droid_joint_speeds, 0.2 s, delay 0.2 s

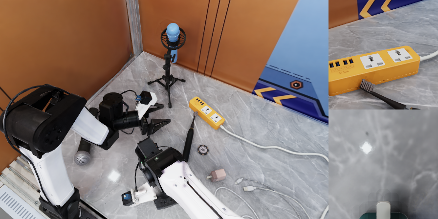R joints 64 133 106 -63 -2 -73, 189 99 26, -1 2 -100, 68 74 0, 26. L joints 6 107 30 62 46 9, 404 226 109, 74 -65 -17, -65 -76 2, 66. Camera 42 7 709, 51 30 -80, 51 -86 0

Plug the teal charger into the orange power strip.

[0.01, 0.02, 0.00, 0.00, 0.00, -0.01, 0.31, 0.00, 0.00, 0.00, 0.00, 0.00, 0.00, 0.29]
